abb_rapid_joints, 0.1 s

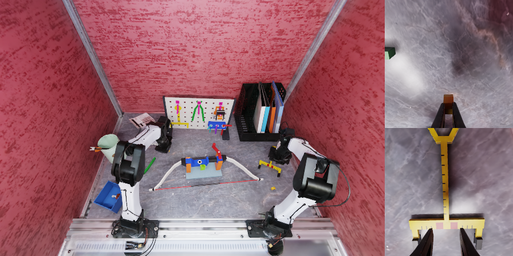R joints -18 101 68 -48 1 9, 327 -422 52, 13 -8 -99, -47 -88 1, 32. L joints -13 116 88 -54 5 -83, 399 197 53, 12 -12 -99, 93 -34 15, 11. Camera -111 64 879, 63 -2 -77, -1 -100 2
T_ROB_R: MoveAbsJ [-18.5,101.2,68.0,-48.1,1.2,9.5], vmax, fine, tool0;
T_ROB_R: g_MoveTo 32.2;
T_ROB_L: MoveAbsJ [-12.9,116.0,87.7,-53.9,5.4,-82.8], vmax, fine, tool0;
T_ROB_L: g_MoveTo 10.9;

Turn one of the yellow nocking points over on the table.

T_ROB_R: g_MoveTo 31.7;
T_ROB_L: MoveAbsJ [-15.3,113.5,87.3,-50.6,-1.5,-71.8], vmax, fine, tool0;
T_ROB_L: g_MoveTo 0.0;
